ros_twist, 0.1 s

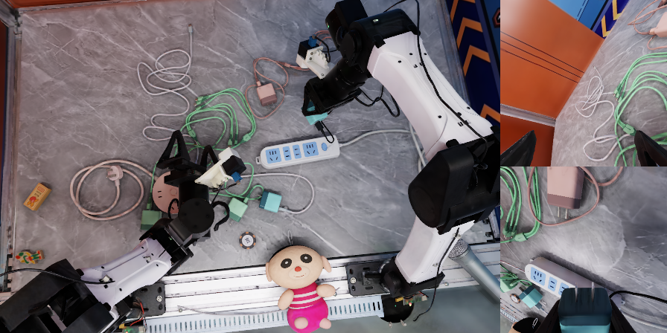R 381 -161 102, -10 31 -95, 37 -87 -32, 40. L 315 105 125, 99 -1 -16, -14 -51 -85, 94. Camera 139 5 768, 18 -2 -98, -9 -100 0

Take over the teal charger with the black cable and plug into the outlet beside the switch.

right_twist: {linear: {x: -0.013, y: -0.020, z: 0.018}, angular: {x: 0.13, y: 0.09, z: -0.36}}
right_gripper: {position: 0.000}
left_twist: {linear: {x: -0.021, y: -0.100, z: 0.020}, angular: {x: 0.30, y: -0.07, z: -0.25}}
left_gripper: {position: 0.094}
